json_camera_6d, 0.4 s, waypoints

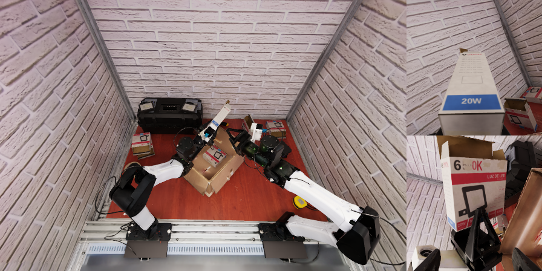R 119 0 709, -65 -53 55, 29 50 82, 71. L 50 -52 762, 61 -74 26, 76 64 4, 37. Camera 893, 2 -63 -78
{"right": {"position": [0.119, 0.000, 0.709], "rotation": [0.706, -0.687, 0.174, 0.285, 0.501, 0.817], "gripper": 0.071}, "left": {"position": [0.050, -0.052, 0.762], "rotation": [0.200, -0.177, -0.964, 0.764, 0.644, 0.040], "gripper": 0.037}}

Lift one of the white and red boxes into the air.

{"right": {"position": [0.110, 0.003, 0.709], "rotation": [0.888, -0.460, -0.018, 0.279, 0.507, 0.816], "gripper": 0.071}, "left": {"position": [0.050, -0.052, 0.764], "rotation": [-0.427, -0.598, -0.678, 0.657, 0.310, -0.688], "gripper": 0.036}}
